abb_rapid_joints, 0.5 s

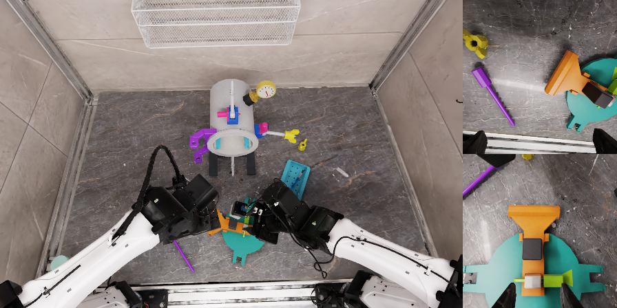R joints 48 78 42 -17 -16 -23, 196 -26 93, 17 60 -78, 97 -26 1, 40. L joints -45 79 65 -68 -2 -60, 184 120 138, 11 -9 -99, 23 -97 11, 91. Camera 33 30 838, 45 -2 -89, -4 -100 0
T_ROB_R: MoveAbsJ [47.6,78.1,41.7,-17.4,-16.5,-22.9], vmax, fine, tool0;
T_ROB_R: g_MoveTo 40.1;
T_ROB_L: MoveAbsJ [-44.9,79.3,64.8,-67.6,-1.7,-59.5], vmax, fine, tool0;
T_ROB_L: g_MoveTo 91.1;

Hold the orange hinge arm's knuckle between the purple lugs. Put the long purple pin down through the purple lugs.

T_ROB_R: MoveAbsJ [49.2,81.3,40.2,-11.1,-16.4,-20.8], vmax, fine, tool0;
T_ROB_R: g_MoveTo 40.7;
T_ROB_L: MoveAbsJ [-32.8,79.8,56.8,-65.9,4.2,-57.1], vmax, fine, tool0;
T_ROB_L: g_MoveTo 92.2;
